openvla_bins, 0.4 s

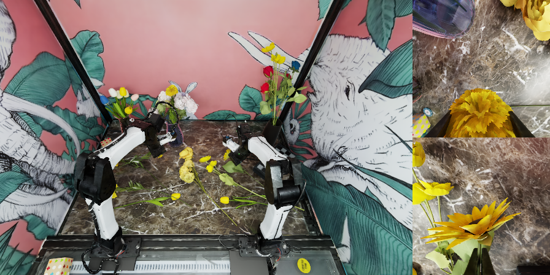R 145 120 934, -21 46 86, 78 -45 44, 3. L -248 64 914, -4 39 92, 55 78 -31, 58. Camera 882, 2 -63 -77

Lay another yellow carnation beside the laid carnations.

128 133 135 129 128 128 0 127 143 146 129 127 128 147
